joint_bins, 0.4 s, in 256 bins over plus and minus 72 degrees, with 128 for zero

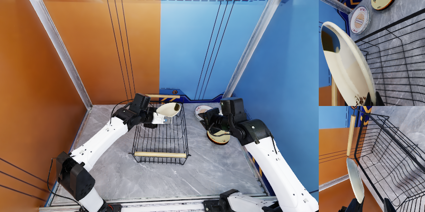R joints 15 69 84 -54 -8 83, 312 -193 348, 71 34 -62, -56 -27 -78, 29. L joints -34 97 95 -40 17 72, 364 2 290, 43 -64 -64, -74 15 -65, 4. Camera -99 34 852, 70 -4 -71, -4 -100 1

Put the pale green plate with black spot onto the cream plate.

145 136 129 135 123 123 81 129 122 123 122 126 161 0
